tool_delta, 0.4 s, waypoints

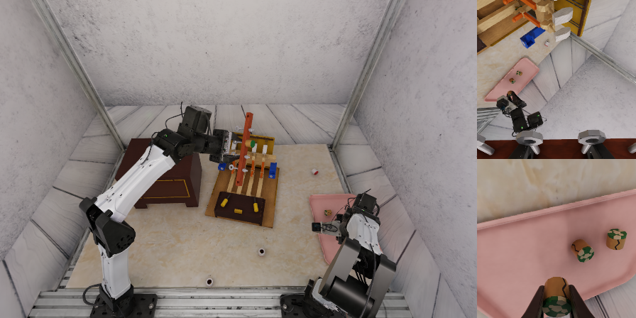R 379 815 356, 14 95 28, 11 -29 95, 24. L -2 528 520, 78 52 35, 16 -71 69, 48. Camera 881, -1 74 67, 100 1 0

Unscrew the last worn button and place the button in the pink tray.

R498481527507498500495 L500500500500500500456
